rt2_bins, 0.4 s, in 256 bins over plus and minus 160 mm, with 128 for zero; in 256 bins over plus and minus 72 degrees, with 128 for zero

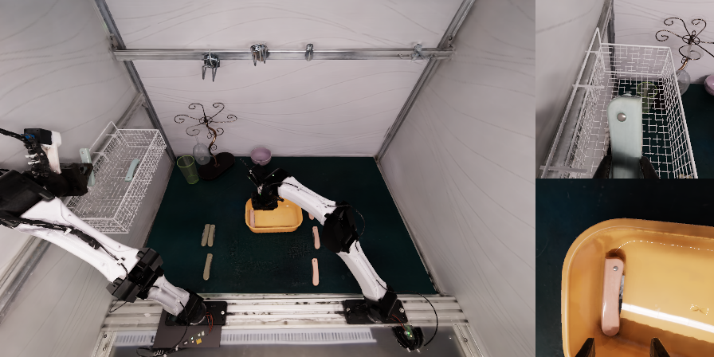R 368 96 94, 13 28 -95, 13 -96 -26, 37. L 249 524 479, 91 4 -41, 5 -100 1, 20. Camera -124 68 879, 64 -1 -77, -1 -100 0

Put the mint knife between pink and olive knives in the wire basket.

0 128 128 128 128 128 128 155 133 128 87 129 145 129 213
